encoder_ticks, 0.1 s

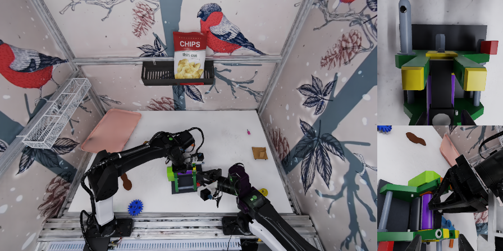R joints 30 30 15 -8 -30 -69, 166 -106 170, 42 84 -34, 62 1 79, 32. L joints -51 111 93 -61 9 32, 235 -29 118, -1 -23 -97, -100 -10 3, 33. Camera -127 -58 881, 64 0 -77, -1 -100 -1
2384,2386,2220,1954,1703,1260,32,1466,3308,3101,1352,2146,2415,33

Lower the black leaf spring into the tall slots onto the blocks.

2354,2427,2248,1948,1679,1255,32,1516,3331,3178,1362,2111,2312,46
